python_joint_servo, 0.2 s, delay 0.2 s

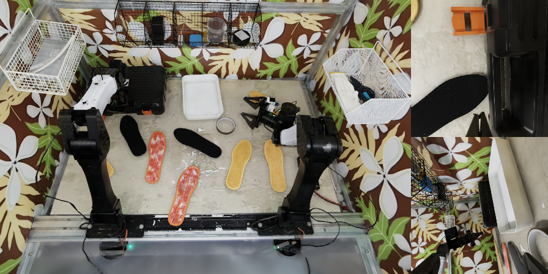R joints -4 116 47 60 -54 89, 457 -191 120, 62 78 -9, -13 -1 -99, 84. L joints -1 120 105 -62 -14 -88, 457 346 107, 21 26 -94, 98 -5 21, 0. Camera -147 8 871, 52 -3 -85, -2 -100 2
right.servo_j([-0.069, 2.027, 0.828, 1.055, -0.944, 1.549])
right.gripper.move(0.084)
left.servo_j([-0.016, 2.097, 1.835, -1.085, -0.247, -1.540])
left.gripper.move(0.000)

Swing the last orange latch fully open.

right.servo_j([-0.071, 2.042, 0.811, 1.123, -0.913, 1.569])
right.gripper.move(0.085)
left.servo_j([-0.108, 2.148, 1.957, -1.181, -0.101, -1.681])
